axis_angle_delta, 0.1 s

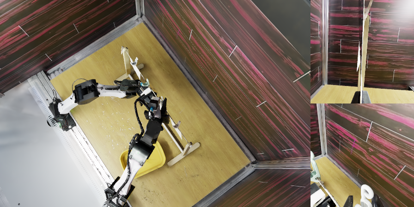R 456 -57 490, 77 60 -22, 64 -74 22, 20. L 444 -33 292, 4 -94 32, -100 -2 5, 1. Camera 261 -276 1675, 13 19 -97, 82 -58 0

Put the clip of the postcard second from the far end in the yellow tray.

right position: 0.0 0.0 0.2; rotation: 0.29 -0.91 0.31 0.5; gripper: 1.0
left gripper: 0.0
